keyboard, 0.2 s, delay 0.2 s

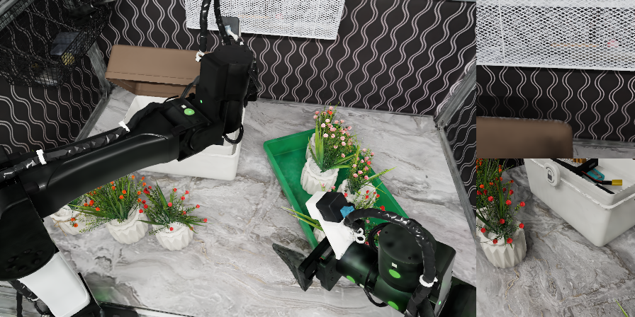R 104 477 223, -65 37 66, 71 0 70, 100. L -9 365 532, 7 14 99, 100 -1 -7, 40. Camera 720, 0 79 62, 100 0 0

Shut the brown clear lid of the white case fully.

L> a13 r3 w26 k5 e3
